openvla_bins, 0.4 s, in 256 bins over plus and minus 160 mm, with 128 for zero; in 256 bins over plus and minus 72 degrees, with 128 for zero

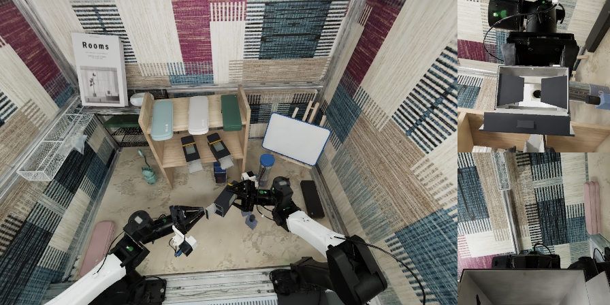R 5 155 712, -100 -7 7, -1 76 65, 61. L -97 203 656, 92 -30 27, 5 75 66, 18. Camera 900, 0 -64 -77

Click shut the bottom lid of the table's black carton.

128 128 128 128 128 128 160 144 136 121 126 132 134 25
